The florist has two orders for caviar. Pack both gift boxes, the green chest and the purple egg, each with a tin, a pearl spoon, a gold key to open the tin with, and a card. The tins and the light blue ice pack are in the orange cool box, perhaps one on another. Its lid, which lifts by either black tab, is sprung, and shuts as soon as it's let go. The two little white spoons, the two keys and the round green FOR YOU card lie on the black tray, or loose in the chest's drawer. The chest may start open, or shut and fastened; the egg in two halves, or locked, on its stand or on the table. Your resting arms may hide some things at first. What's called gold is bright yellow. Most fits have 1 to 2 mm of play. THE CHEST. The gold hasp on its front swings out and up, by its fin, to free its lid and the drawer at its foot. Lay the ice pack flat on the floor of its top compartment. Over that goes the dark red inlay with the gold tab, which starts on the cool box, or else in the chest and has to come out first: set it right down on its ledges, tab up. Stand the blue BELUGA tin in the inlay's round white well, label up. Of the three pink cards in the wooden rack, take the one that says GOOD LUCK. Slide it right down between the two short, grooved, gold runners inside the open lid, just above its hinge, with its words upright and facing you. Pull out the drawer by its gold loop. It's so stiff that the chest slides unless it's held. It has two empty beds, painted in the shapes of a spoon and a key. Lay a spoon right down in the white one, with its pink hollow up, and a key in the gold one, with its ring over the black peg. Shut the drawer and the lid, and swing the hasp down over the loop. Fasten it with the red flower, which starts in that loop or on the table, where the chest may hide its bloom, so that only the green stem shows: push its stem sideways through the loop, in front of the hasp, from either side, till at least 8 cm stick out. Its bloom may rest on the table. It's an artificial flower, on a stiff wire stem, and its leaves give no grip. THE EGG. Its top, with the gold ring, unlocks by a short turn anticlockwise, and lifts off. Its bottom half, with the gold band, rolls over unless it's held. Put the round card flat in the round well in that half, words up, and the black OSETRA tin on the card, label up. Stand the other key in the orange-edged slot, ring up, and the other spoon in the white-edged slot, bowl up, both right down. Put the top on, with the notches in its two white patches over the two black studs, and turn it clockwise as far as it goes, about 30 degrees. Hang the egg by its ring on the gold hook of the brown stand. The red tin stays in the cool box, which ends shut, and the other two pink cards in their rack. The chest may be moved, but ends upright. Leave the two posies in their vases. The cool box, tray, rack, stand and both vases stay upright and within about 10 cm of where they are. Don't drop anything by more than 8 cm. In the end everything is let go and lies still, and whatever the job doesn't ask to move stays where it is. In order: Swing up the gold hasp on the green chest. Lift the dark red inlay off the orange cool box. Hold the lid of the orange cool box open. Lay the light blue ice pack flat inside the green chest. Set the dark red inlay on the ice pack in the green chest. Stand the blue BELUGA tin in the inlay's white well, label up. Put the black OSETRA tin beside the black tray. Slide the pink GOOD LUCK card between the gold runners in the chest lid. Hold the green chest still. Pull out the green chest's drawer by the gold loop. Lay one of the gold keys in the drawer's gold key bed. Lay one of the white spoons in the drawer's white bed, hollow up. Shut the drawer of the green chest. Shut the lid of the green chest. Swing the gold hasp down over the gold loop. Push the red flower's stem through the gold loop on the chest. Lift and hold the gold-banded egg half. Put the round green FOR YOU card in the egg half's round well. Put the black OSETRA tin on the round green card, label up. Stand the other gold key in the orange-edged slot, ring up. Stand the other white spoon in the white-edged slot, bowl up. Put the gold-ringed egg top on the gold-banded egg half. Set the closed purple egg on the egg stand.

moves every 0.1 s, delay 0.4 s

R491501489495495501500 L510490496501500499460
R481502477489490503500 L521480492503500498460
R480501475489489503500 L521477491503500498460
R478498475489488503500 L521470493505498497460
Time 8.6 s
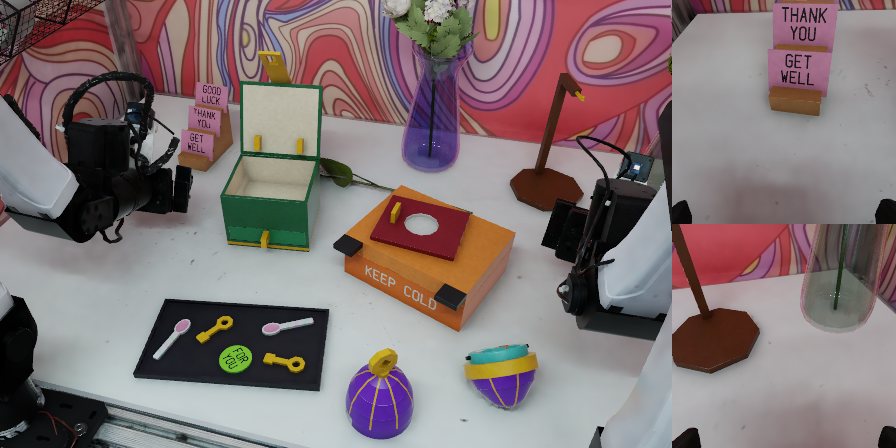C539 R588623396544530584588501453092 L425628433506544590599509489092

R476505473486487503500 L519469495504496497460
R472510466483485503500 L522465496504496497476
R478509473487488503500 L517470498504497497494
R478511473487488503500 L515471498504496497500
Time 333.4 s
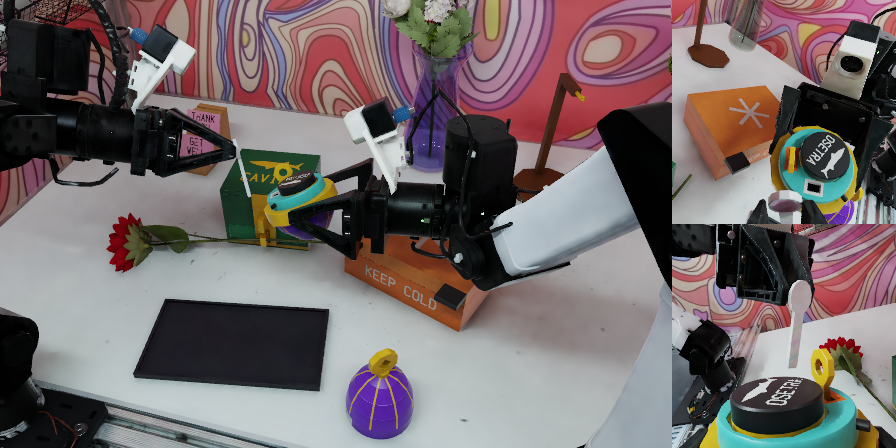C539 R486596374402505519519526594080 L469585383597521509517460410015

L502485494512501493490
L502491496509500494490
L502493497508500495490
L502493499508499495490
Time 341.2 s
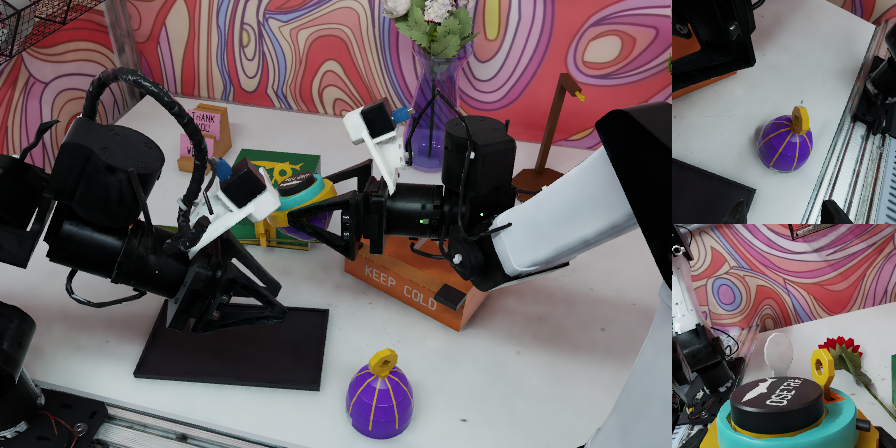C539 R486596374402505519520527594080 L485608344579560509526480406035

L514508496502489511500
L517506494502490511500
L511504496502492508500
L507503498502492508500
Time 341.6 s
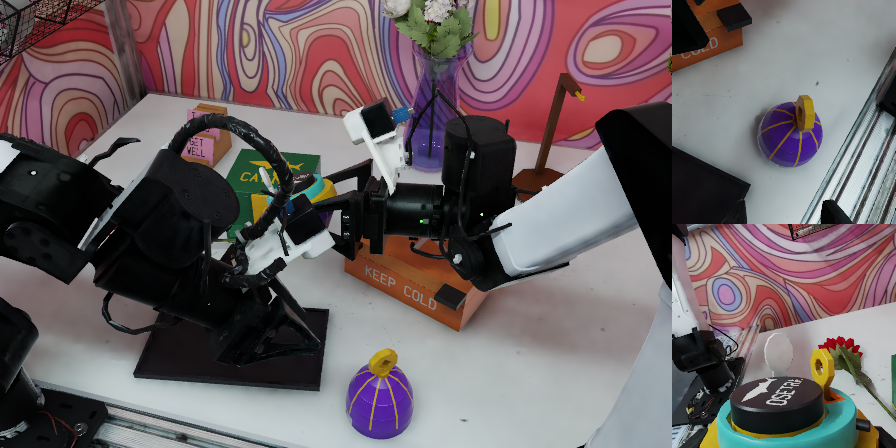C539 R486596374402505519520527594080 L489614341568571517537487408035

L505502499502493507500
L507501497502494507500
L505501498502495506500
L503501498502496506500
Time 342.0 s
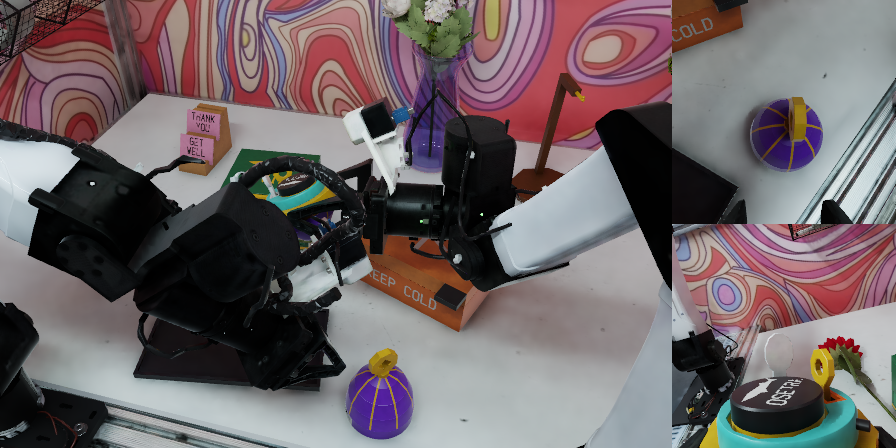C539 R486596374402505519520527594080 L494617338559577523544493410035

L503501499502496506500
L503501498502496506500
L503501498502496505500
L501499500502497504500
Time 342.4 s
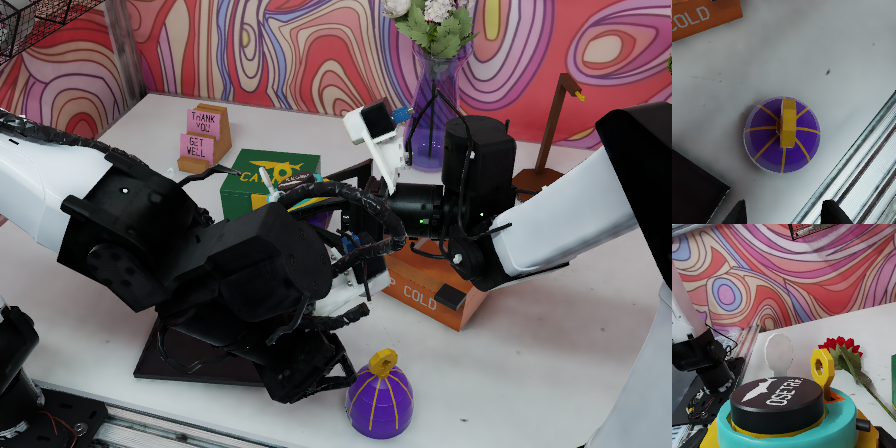C539 R486596374402505519520527594080 L497619336554580525547496412035

L499498502502498503500
L499496503502498502500
L499496503502498502500
L500495503502498501500
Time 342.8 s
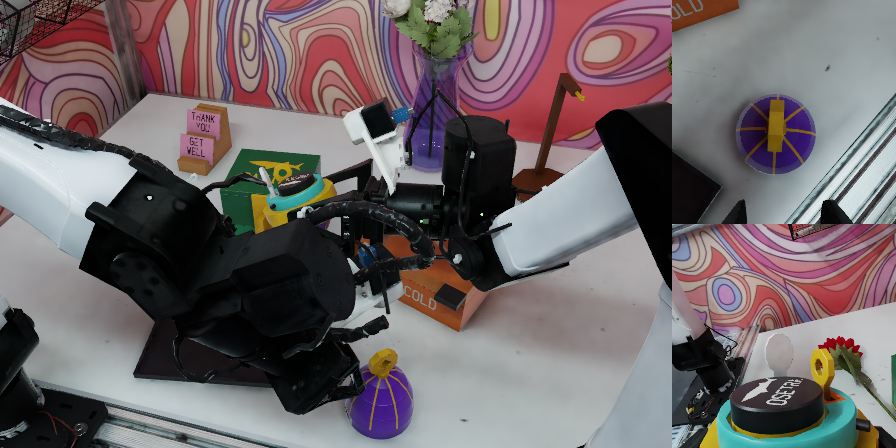C539 R486596374402505519520527594080 L498620334550582526549498413035

L500496503
L499497502
L499499502
L499500501
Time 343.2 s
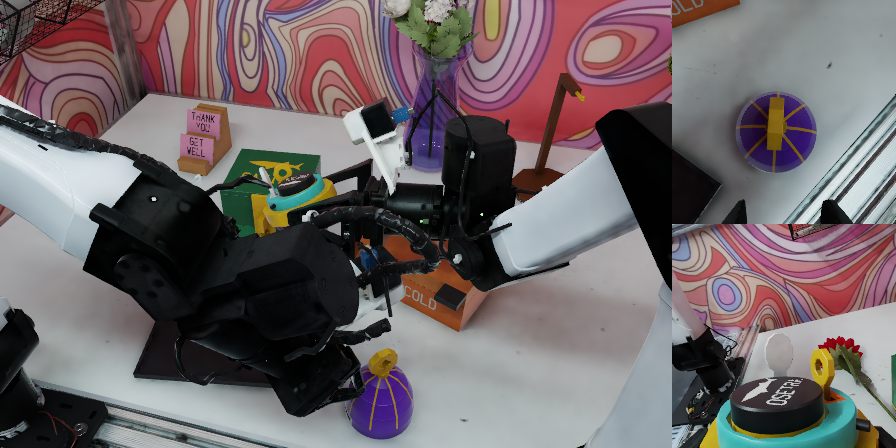C539 R486596374402505519520527594080 L498620335549583527550499413035

hold
hold
hold
hold
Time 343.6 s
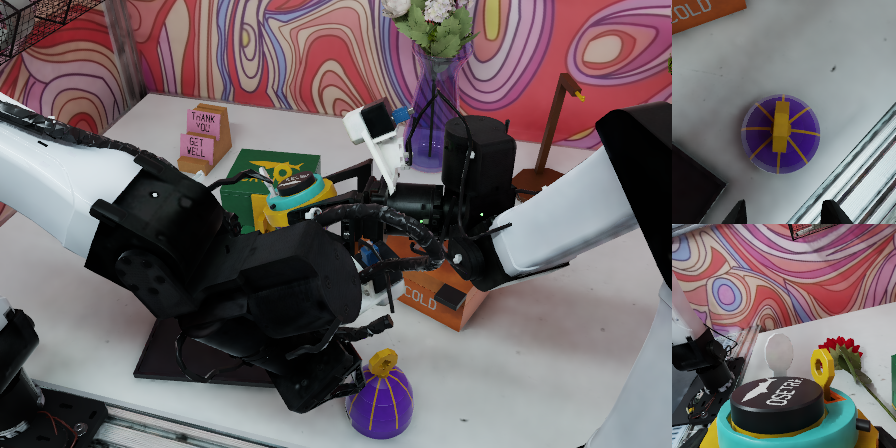C539 R486596374402505519520527594080 L498619335548583529551500414035

L511498507499505499500
L519496512499508499500
L523495514498511499500
L522501511498509498500
L518506504498508498500
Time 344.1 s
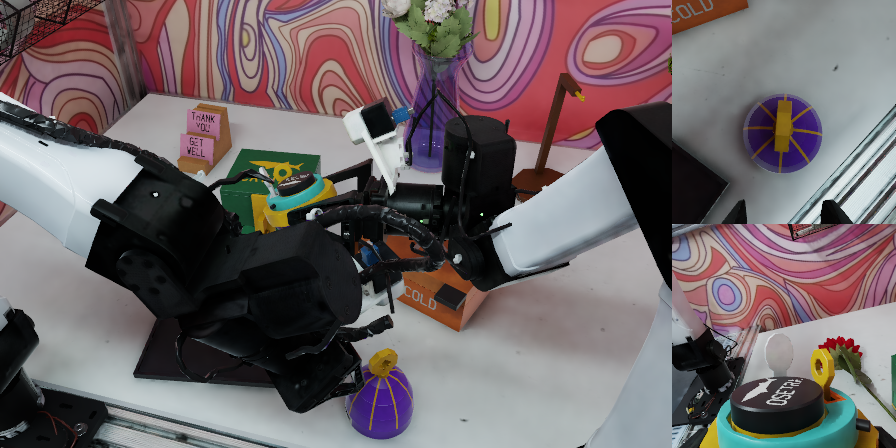C539 R486596374402505519520527594080 L498619335548583529550501414035

L514509499499506498500
L512509500499505498500
L511507502499503498500
L508507502498502499500
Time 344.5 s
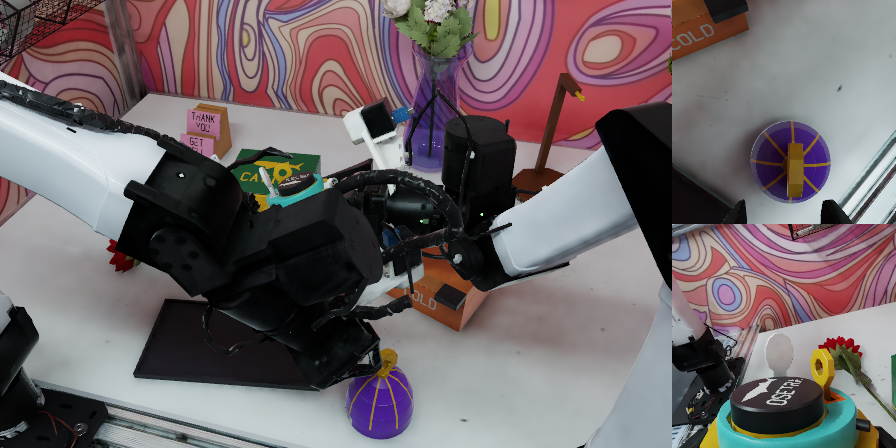C539 R486596374402505519520527594080 L504620340550583526546501411035

L507508503
L507508502498502499500
L507505502498502498500
L506505501498502498500
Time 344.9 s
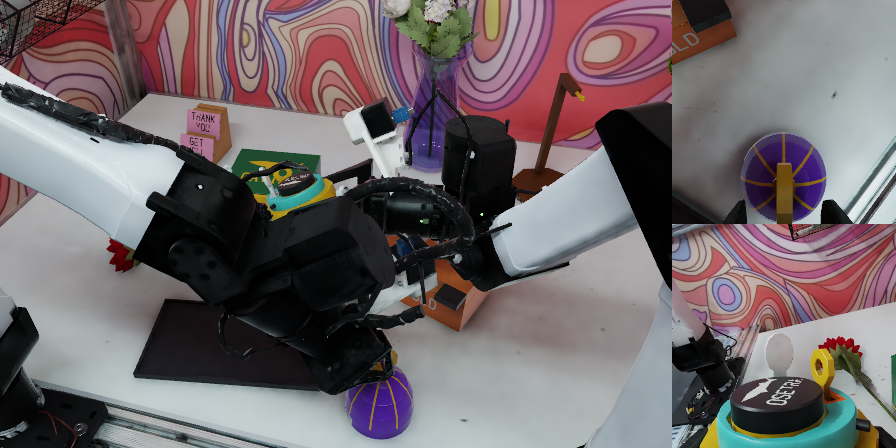C539 R486596374402505519520527594080 L506622340550583526544501410035

L505506502
L504506502
L502506502
L501505501
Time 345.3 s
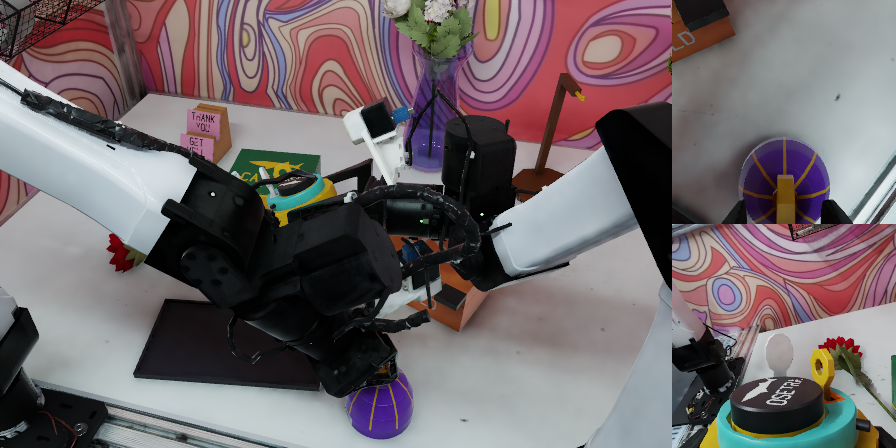C539 R486596374402505519520527594080 L508623341551582525545500410035

L501505500
L500505501
L500505501
L499505501
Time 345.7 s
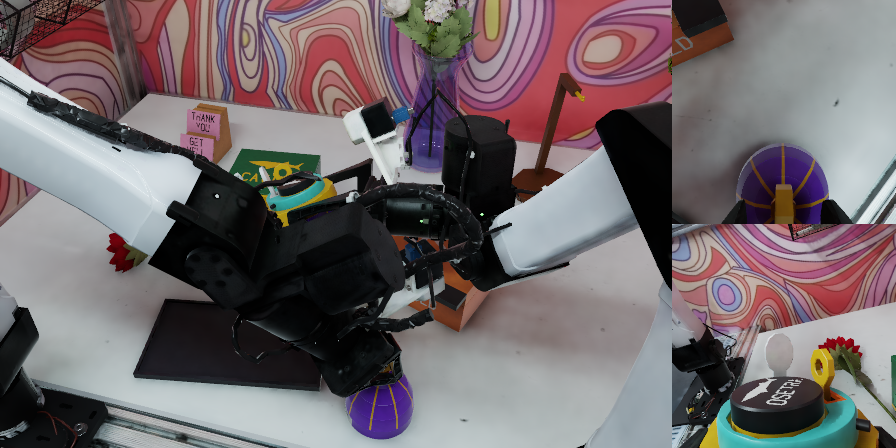C539 R486596374402505519520527594080 L508624341551582525545500411035

L498505500
L499503499
hold
hold
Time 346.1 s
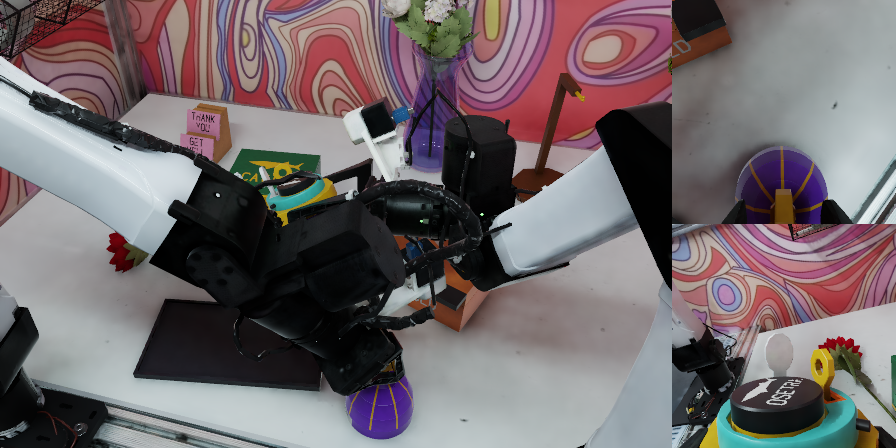C539 R486596374402505519520527594080 L509624342552582524544499410035

hold
hold
L499501500501500501464
L499501500501500501464
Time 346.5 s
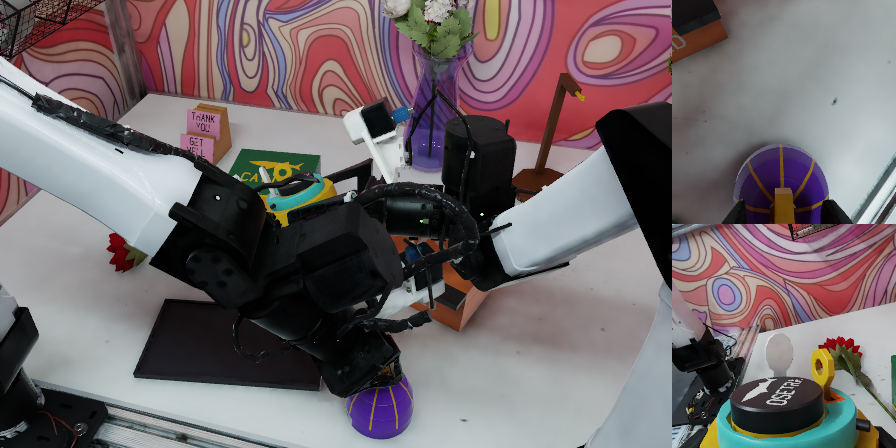C539 R486596374402505519520527594080 L509625341552582523543498410035

L499500501501500501486
L499500500500500500493
L499500500500500500493
L499500500500500500493
hold
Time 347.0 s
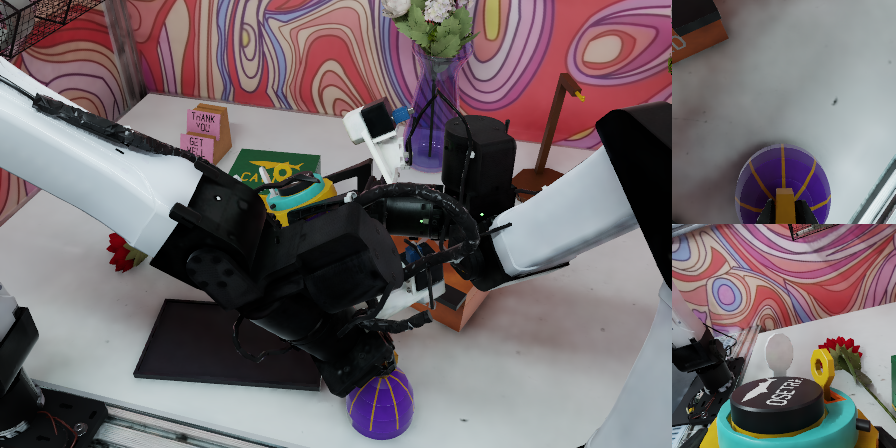C539 R486596374402505519520527594080 L509625341552582523543499410008

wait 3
R505508500506505499490 L498491500500500501493
R510516501512510497490 L497482500
R518525498515514496490 L497472501500499502493
R524529496516516494490 L498462501
R525523496517516495490 L488460496497494497493
R524515497518516495490 L474463491495489495493
R517507498515512496490 L473472491495489496493
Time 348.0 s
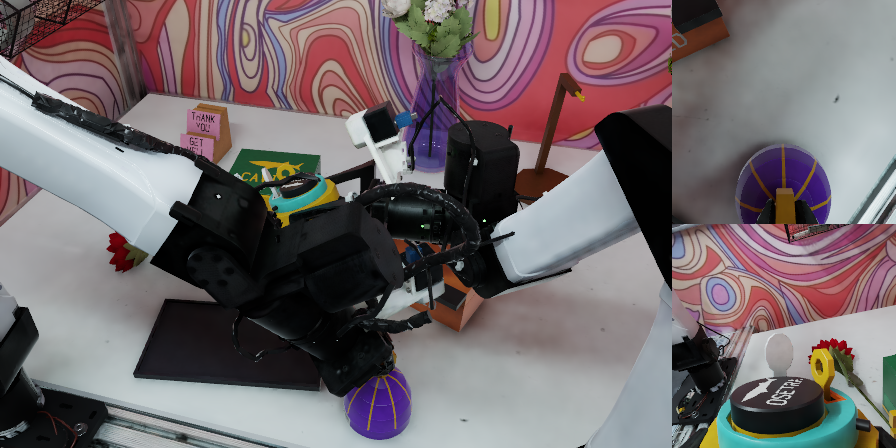C539 R488599374403505525525520595080 L507625341549584524543501410008

R510503499511508498490 L469474496495488497493
R506500500507504499490 L466475504496486498493
R504503499504503499490 L460471508496485497493
R503507498 L469474507498488497493
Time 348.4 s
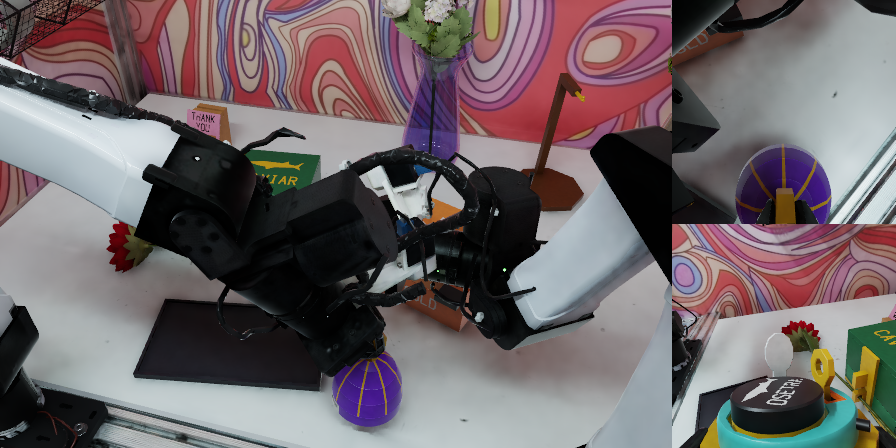C539 R495606372408506540540505592080 L502615339549584523549496413008

R503508497 L471473509498489496493
R503508497 L471473512499489497493
R502507497 L467467516499488496493
R501505499 L474470513500490496493
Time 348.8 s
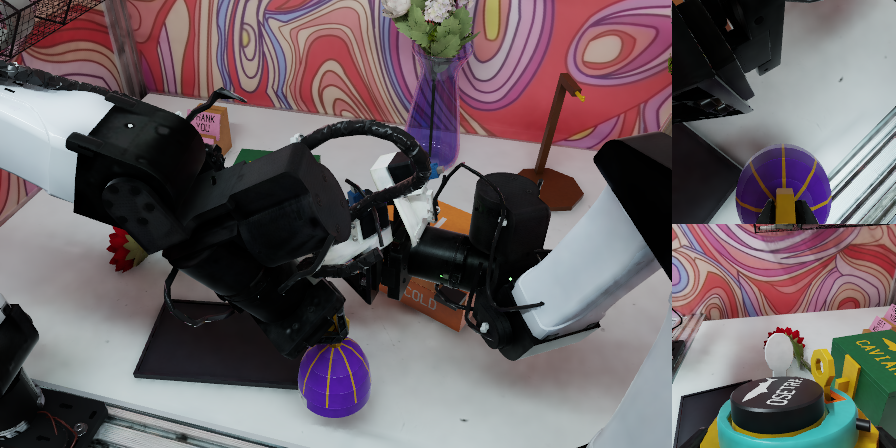C539 R495604372409503542542500591080 L492608341548584525558491419008

R501503500 L476467517500489495493
R500502500 L478463520499489495493
R500502500 L476455523499487493493
R500503500 L482460517500490493493
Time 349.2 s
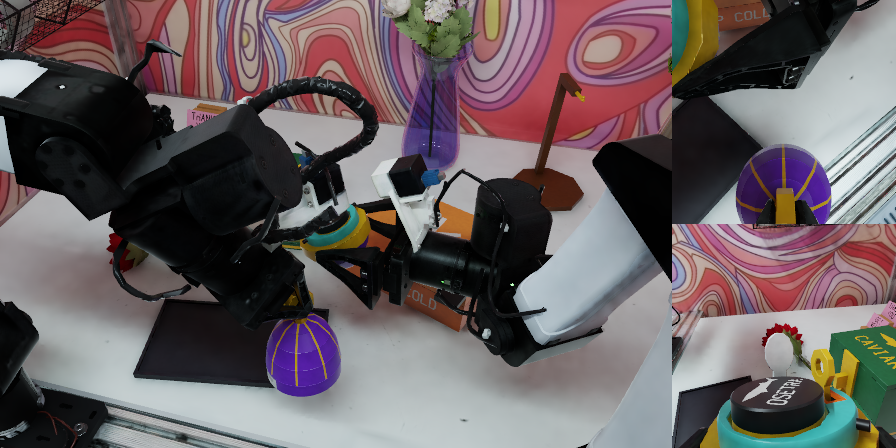C539 R496605372410504543543500590080 L485602343548584527563489423008

R500502500 L482460517500491493493
R500502500 L482462520500490493493
R500502500 L480456526500488492493
R500502500 L485462518500491492493
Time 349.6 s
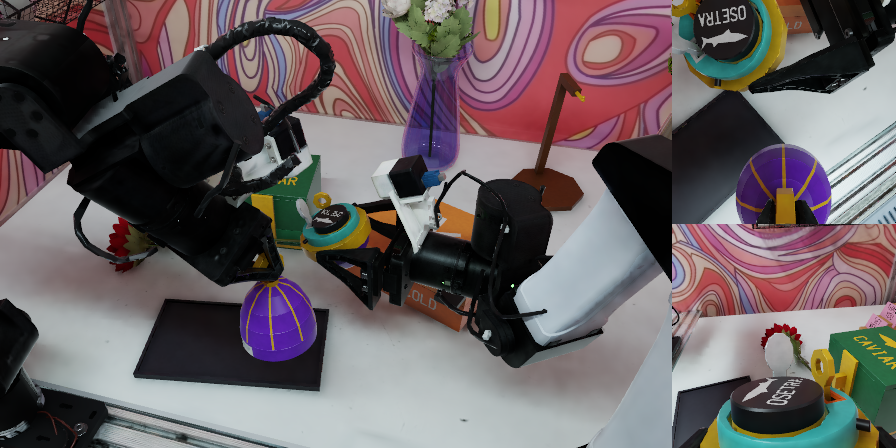C539 R496605372410504543543499590080 L479593348548582530570485430008

L489462521500491491493
L493464525500490491493
L495459531500488489493
L498464521500492490493
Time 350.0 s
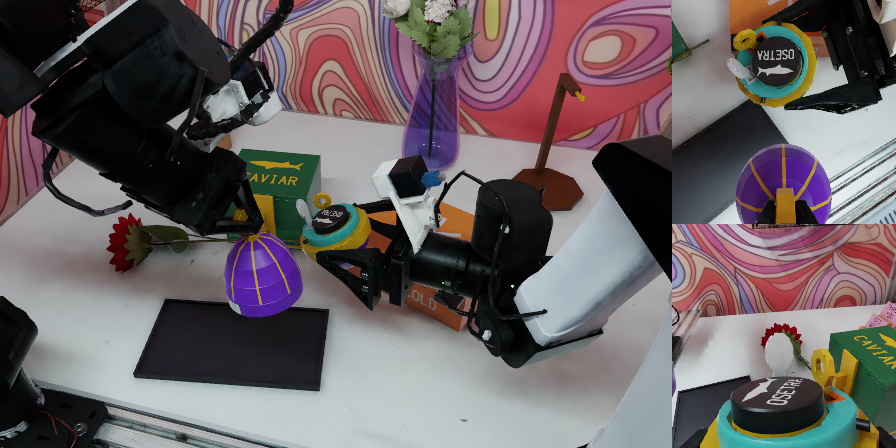C539 R496605372410504543543499590080 L474584354549580534575481437008

L506472523500493490493
L513480526500493490493
L515482526500493490493
L520482522501495488493
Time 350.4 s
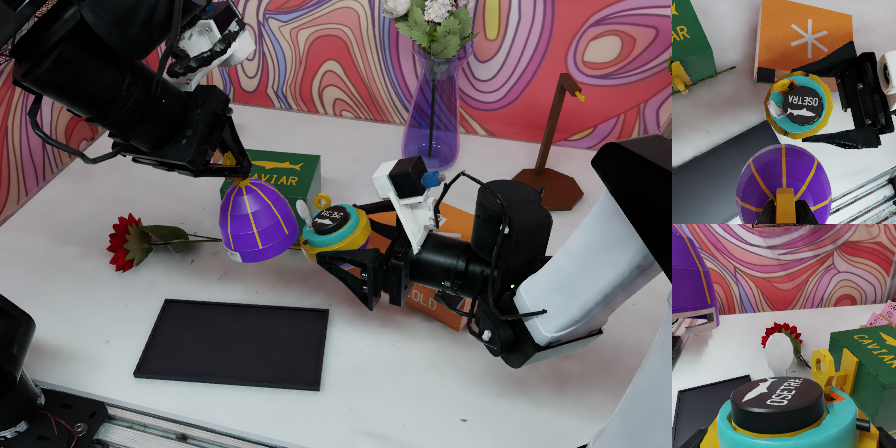C539 R496606372410504543543500590080 L472575364550576541581475447008

L521482518501497487493
L521483518501497487493
L519486515501497489493
L516491508501499491493
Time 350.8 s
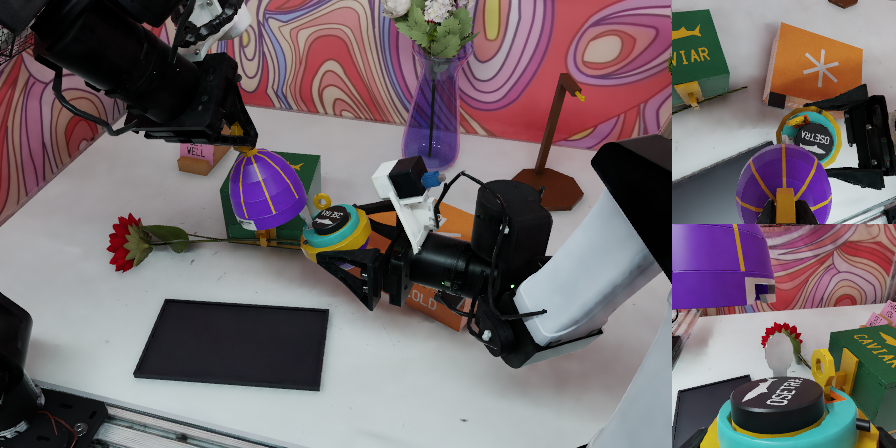C539 R496606372410504543543500590080 L474575371548576544585472455008

L513495503501500493493
L510497500501500494493
L509498499501500495493
L510497499501500495493
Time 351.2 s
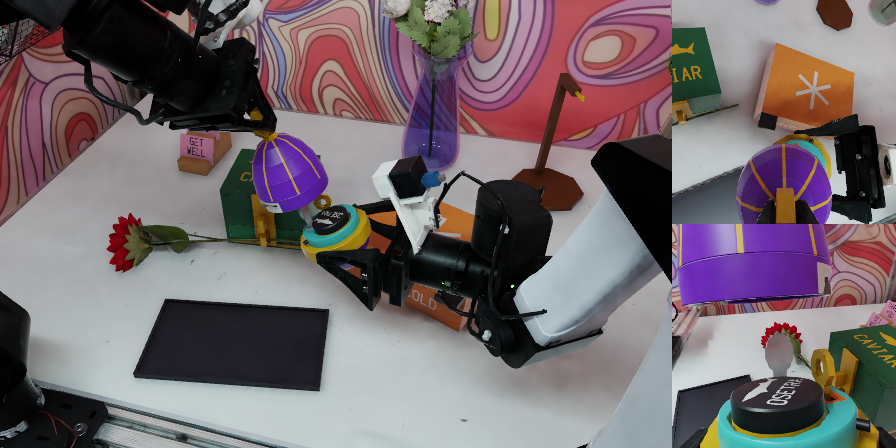C539 R496606372410504543543500590080 L479575376551573546584466459008

L510498499501500495493
L509496499501500495493
L508494499501500495493
L507491500501500495493
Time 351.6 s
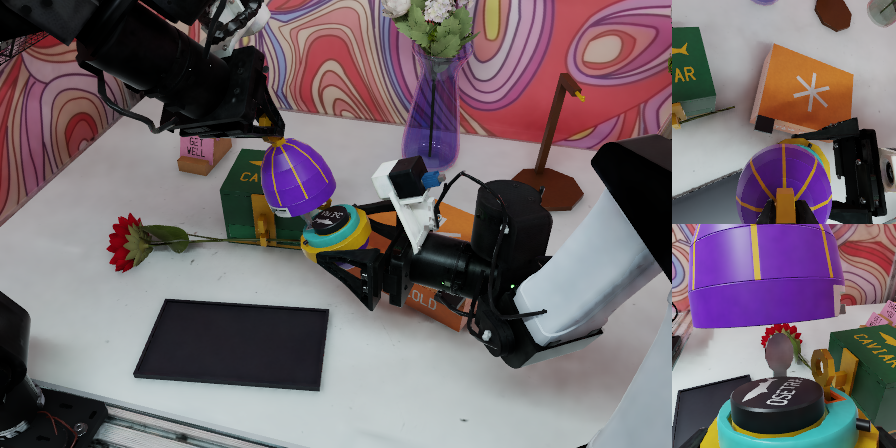C539 R496606372410504543543500590080 L480577376551573546585466459008

L506491499501500495493
L506491499501500495493
L505492499501500495493
L504492499501500496493
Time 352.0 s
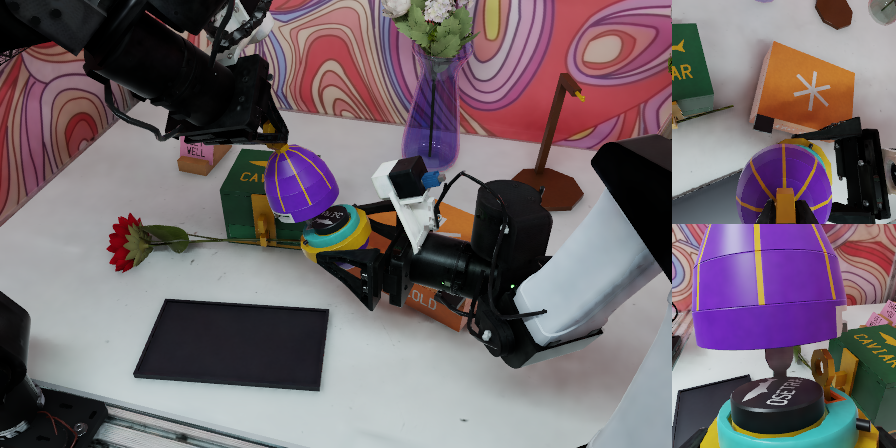C539 R496606372410504543543500590080 L480578376552573546584466458008

L503494500501500497493
L501495500
L500496500
L499497500
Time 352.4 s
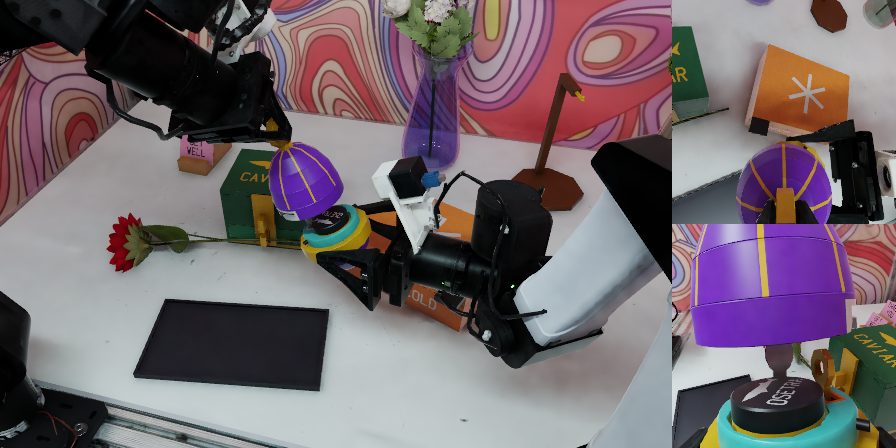C539 R496606372410504543543500590080 L482577376554571546583464458008

L499497500
L499498500
L499498500
L499498500
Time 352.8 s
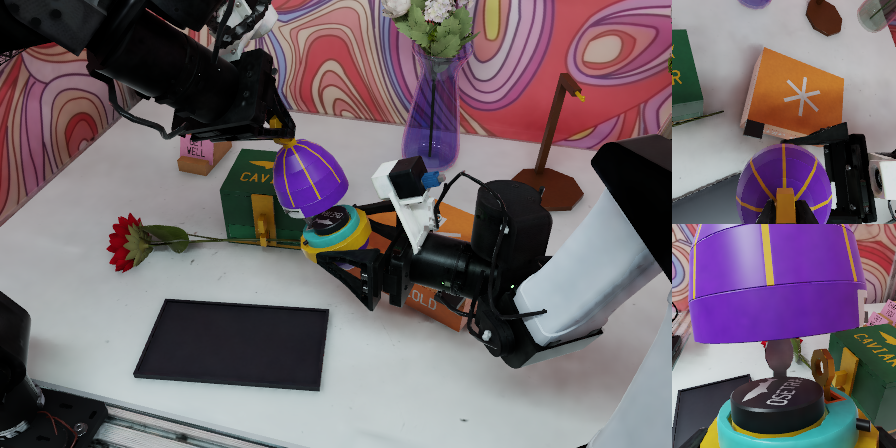C539 R496606372410504543543500590080 L482577376555570546583463458008

L499498501
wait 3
L502504501
L504508500
L505513500
L506518499500499501493
L506515497501499501493
L507510494502499501493
L508509495
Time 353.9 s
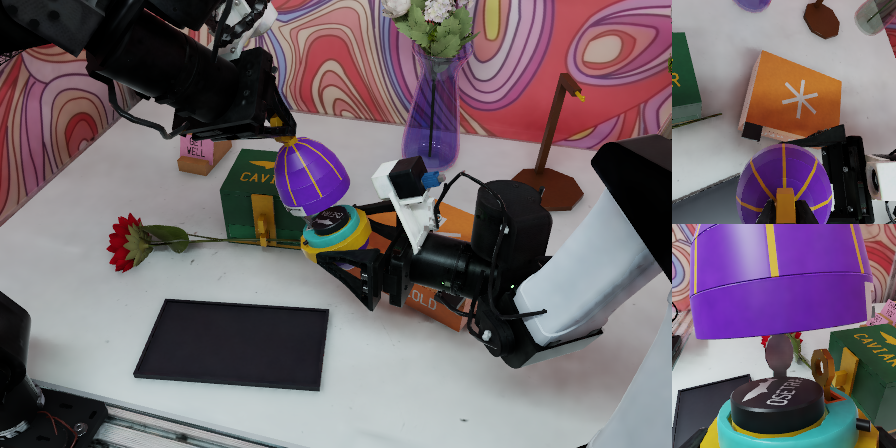C539 R496606372410504543543500590080 L483577376555569546583463458008

L507511498
L506515501
L505516501
L506517499499500503493
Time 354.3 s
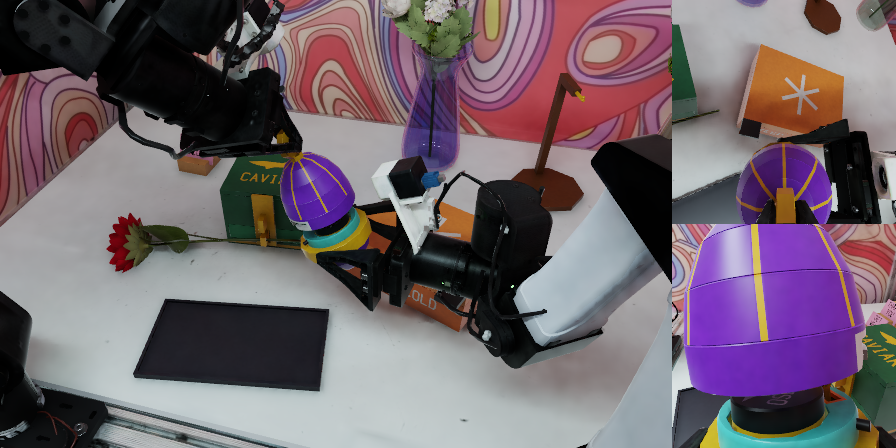C539 R496606372410504543543500590080 L485580374556568548582463457008

L507518498498501503493
R499498500 L505518501498501503493
R499497500 L503518503498501503493
R499496500 L502518503496502502493
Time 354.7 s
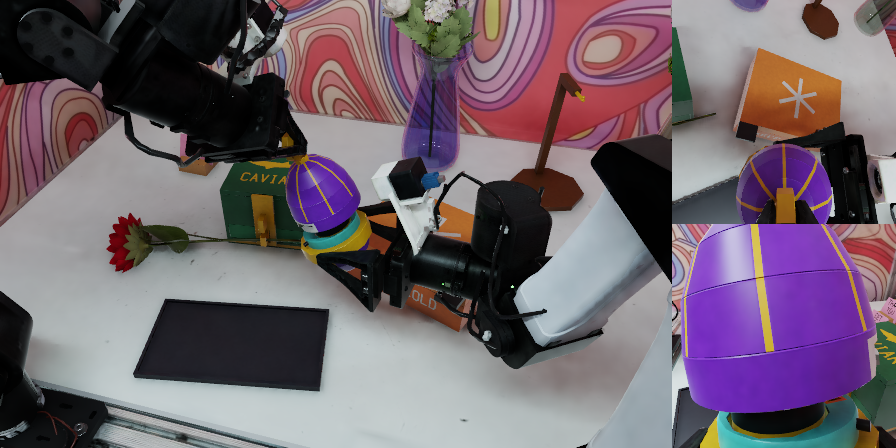C539 R496607372410505544544501590080 L485581374555567549583463458008

R499495500 L502518501494504501493
R499495500 L501516502493504500493
R499496500 L501512502494505499493
R499497500 L502509500494505498493
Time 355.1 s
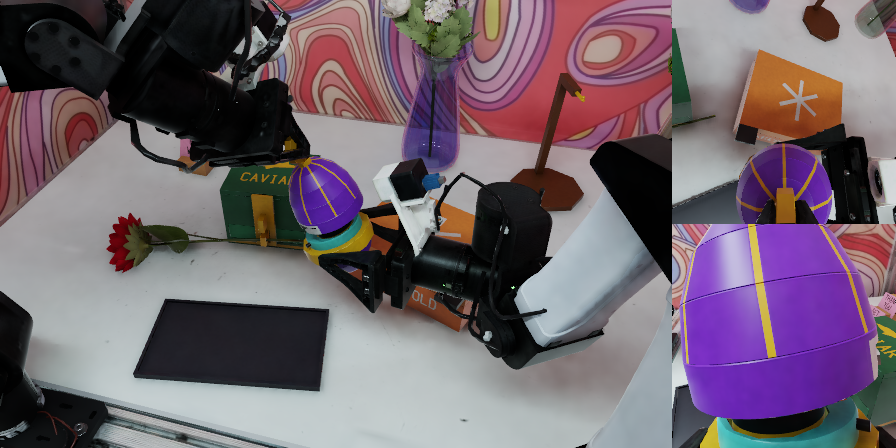C539 R497607372411506545545501589080 L486583375555567549583462458008

R499498500 L502508499494505497493
R499498500 L503508497495504498493
R499498500 L504509496497504499493
L504510495498503500493
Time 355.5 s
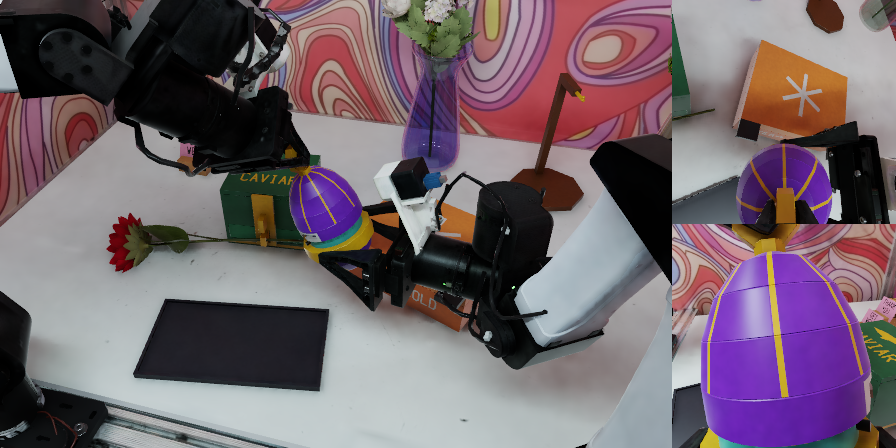C539 R497606372411505545545500589080 L486586376556569545582460460008

L505511495498503500493
L504509495498503500493
L503507497498502500493
L503506497
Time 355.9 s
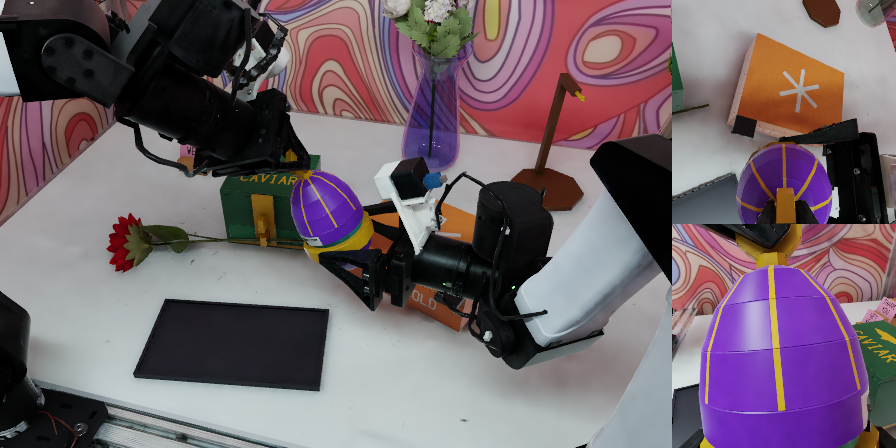C539 R497606372411505545545500589080 L486587376558569543581457460008

L502506497
L502506497498502501493
L502506497498502501493
L502505497
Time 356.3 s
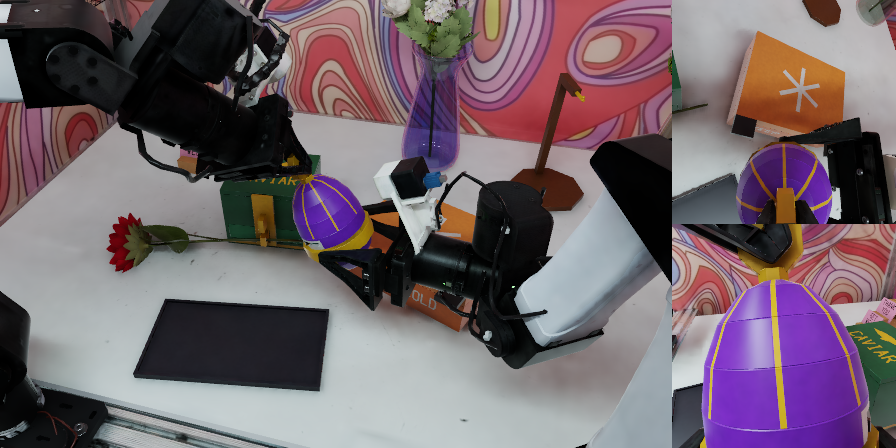C539 R497606372411505544545500590080 L486588376558569543581457460008

L502505497
L501505498
L501504498
L501504498
L501503498
L501503499
R500498500 L501503499
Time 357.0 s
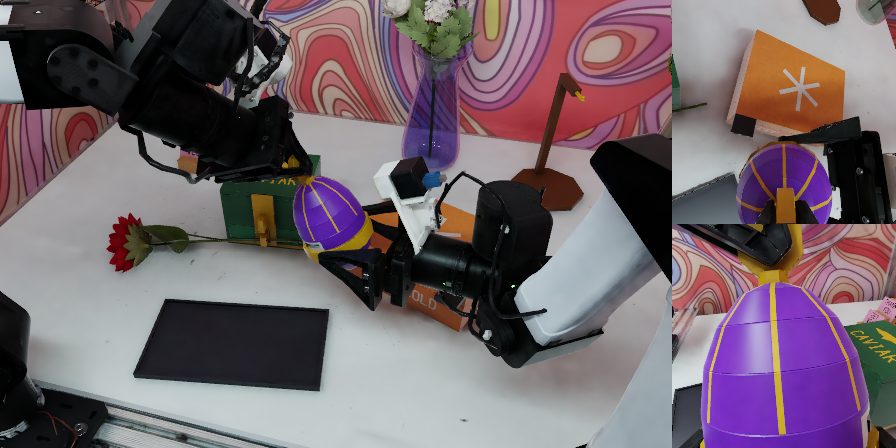C539 R497607372410505544544501590080 L486589376558569542581457459008

R500498500 L501503498
R500497500 L501502498
R500497500 L501502498
R500497500 L501502499
R500497500 L501502499
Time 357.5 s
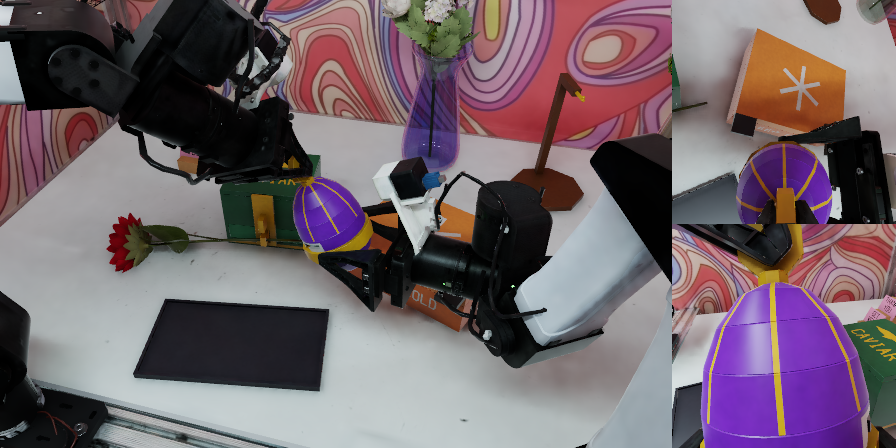C539 R497607372410506544544501590080 L486589376558569542581457459008

R500497500 L501502499
R500497500 L501501499
R500497500 L501501498
R500497500
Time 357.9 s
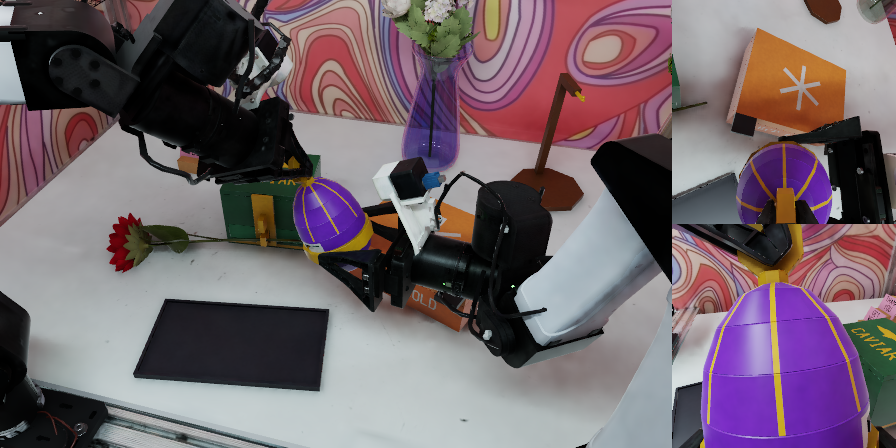C539 R497607372410506544544501590080 L486589376558570542581457460008

R500497500 L501502500
R500497500 L501502502499501502493
R500497500 L501502501
R500497500
R499496500
R499495500
R499495500
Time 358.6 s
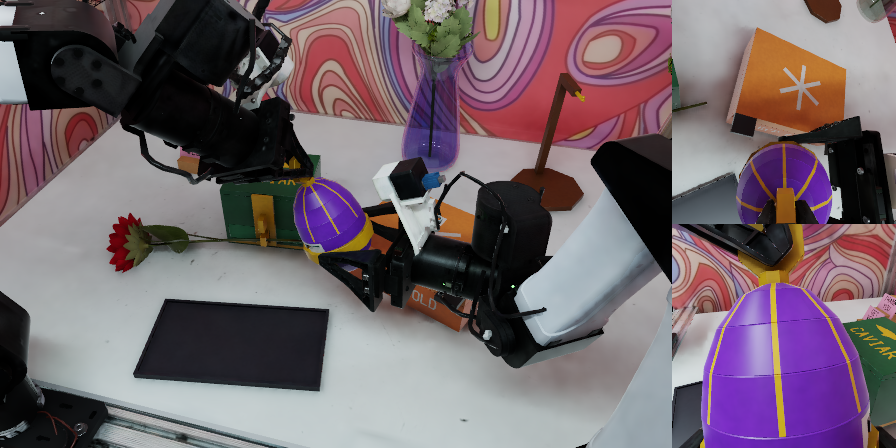C539 R497607372411506545545501589080 L487590376558570541580457459008

R499496500
R499496500
R499496500
R499496500 L500500501498500502493
R499496500 L500500502497501502493
R499496500 L500500501497501502493
R499497500
R499497500
R499497499
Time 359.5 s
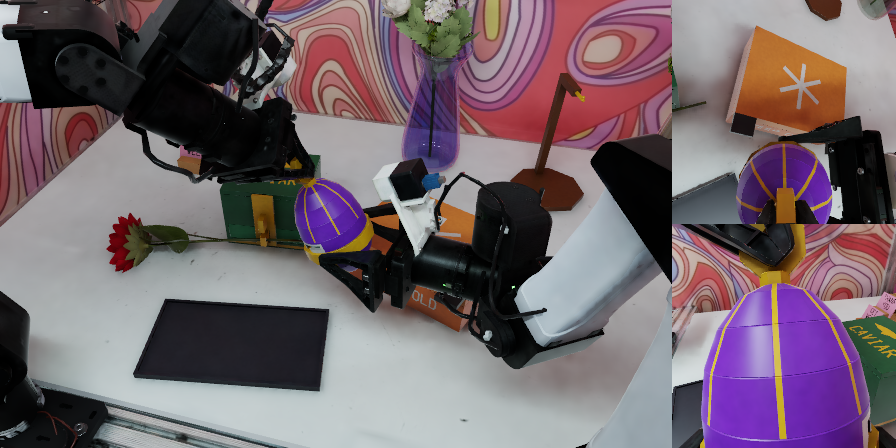C539 R497607372411506545545501589080 L487590376558571540580457459008

R500497500
R500497500
R499498500
R499498500
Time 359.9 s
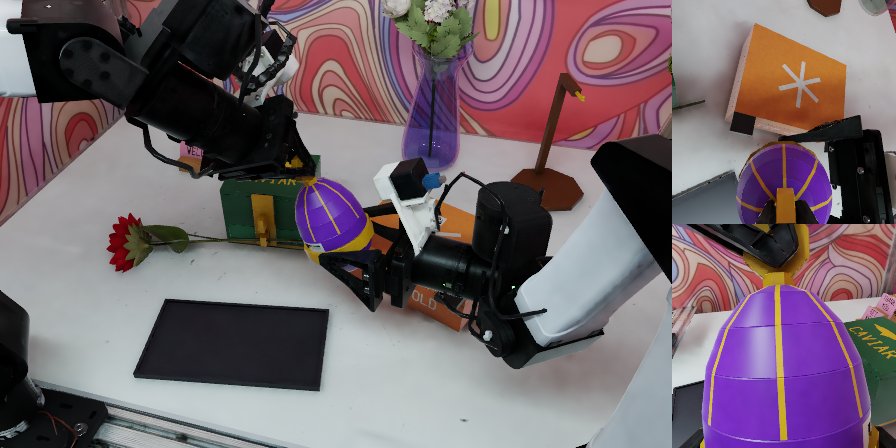C539 R497607372411506545545501589080 L487589377558571539580457458008

R500498500 L501500499502507500493
R500498500 L503499499505514499493
R500498500 L504498497508520498493
L504498496509523498493
L505499496509524498493
L505499495510524498493
L504500495510524497493
R498501498 L503500494510524498493
